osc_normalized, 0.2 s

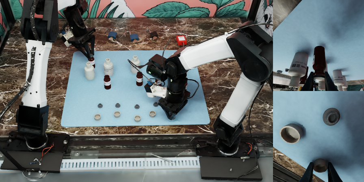R 127 -137 19, -1 -1 -100, 80 -60 0, 26. L 382 182 73, -22 -32 -92, 86 -52 -3, 19. Camera -576 -33 862, 69 2 -72, 3 -100 0

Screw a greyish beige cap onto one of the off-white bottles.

[0.003, 0.044, 0.084, 0.076, 0.005, 0.014, 0.99, -0.002, 0.006, -0.018, 0.000, -0.013, -0.005, 1.00]
